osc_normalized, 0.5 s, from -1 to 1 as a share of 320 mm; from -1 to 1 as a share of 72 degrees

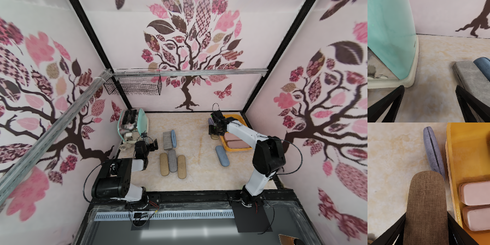R 414 -181 114, 40 0 -92, -11 -99 -5, 60. L 375 317 71, 90 1 -43, 3 -100 4, 94. Camera -57 60 801, 64 -1 -77, -2 -100 -1

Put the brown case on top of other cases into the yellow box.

[0.226, -0.325, 0.002, 0.035, -0.032, 0.054, 0.59, 0.000, 0.000, 0.000, 0.000, 0.000, 0.000, -0.99]
